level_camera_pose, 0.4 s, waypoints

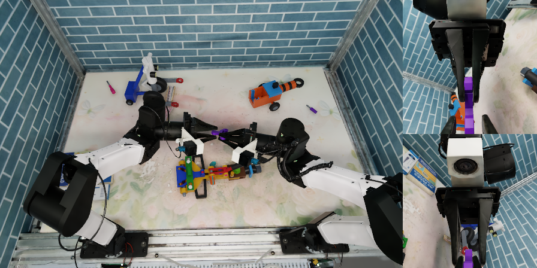R 54 616 356, -97 5 23, 9 -83 55, 8. L 26 627 378, 99 15 4, -11 83 -55, 26. Camera 833, -1 86 51, 100 1 0
R513654339403505523509417555008 L507657344599515504489583445026

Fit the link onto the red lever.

R513654339403505523509417555000 L507657345599515504489583445000
